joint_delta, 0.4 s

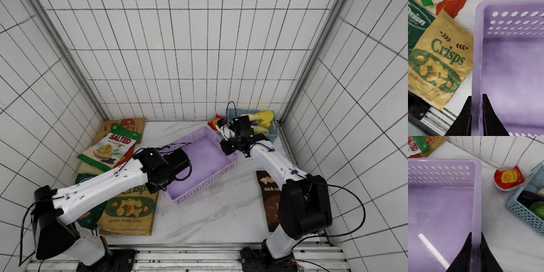R joints 14 98 77 -30 -14 -16, 433 -154 167, 54 38 -75, 58 -81 0, 11. L joints -50 96 85 -78 -24 -86, 247 114 170, 32 24 -92, 58 -81 -1, 13. Camera -54 -65 801, 65 0 -76, 0 -100 0

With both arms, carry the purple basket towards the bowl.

R552527528489616641489 L640482468626521784487
